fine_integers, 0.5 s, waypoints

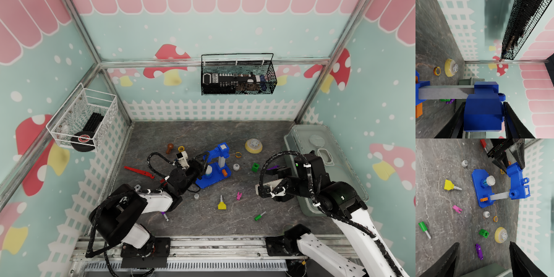R 177 -172 268, 48 54 -70, 77 12 62, 61. L 327 48 197, 79 -62 4, -3 2 100, 43. Camera -115 47 883, 63 -1 -78, -1 -100 0
17654,-17240,26777,16485,22917,11879,6126,32727,4778,19728,14216,6897,7211,4255

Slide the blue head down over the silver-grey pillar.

17657,-17265,26761,16482,22918,11883,6133,32731,4772,19467,14294,6924,7199,2683
